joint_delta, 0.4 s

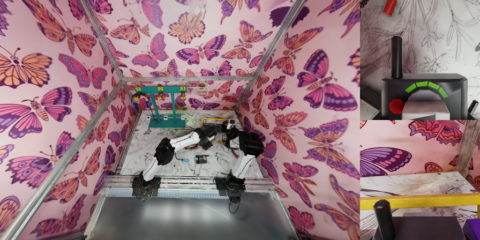R joints -10 115 38 69 -1 -2, 476 -384 93, 98 -15 -15, -15 -99 1, 64. L joints -60 129 115 -55 -1 -2, 269 -151 93, 21 -31 -93, -84 -54 -1, 64. Camera -107 35 872, 63 3 -78, 2 -100 -2

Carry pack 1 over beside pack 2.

R496518483495477504485 L485566531569507504486
